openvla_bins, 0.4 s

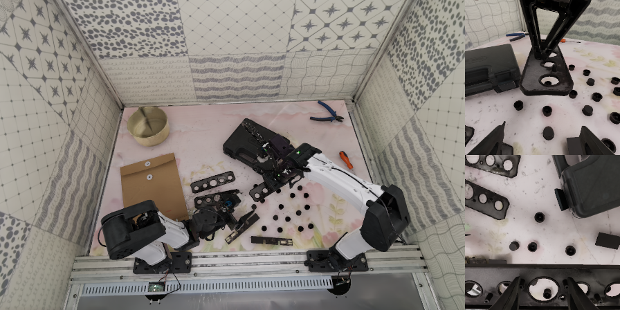R 143 96 919, -19 38 91, 82 -45 36, 46. L 42 176 919, 79 -37 48, 57 73 -38, 75. Camera 977, -2 -51 -86

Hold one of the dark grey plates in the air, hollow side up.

128 128 128 128 128 128 114 129 124 122 130 131 126 206
